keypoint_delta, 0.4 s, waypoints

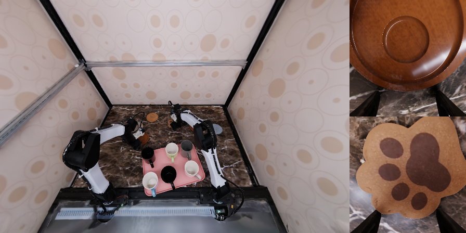R 28 784 537, -11 98 18, 85 0 52, 81. L -293 784 372, 3 100 1, 83 -2 -56, 78. Camera 798, 0 77 64, 100 0 0

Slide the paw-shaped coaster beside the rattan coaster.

R481502536484489517462488533 L503503503506501508501498517
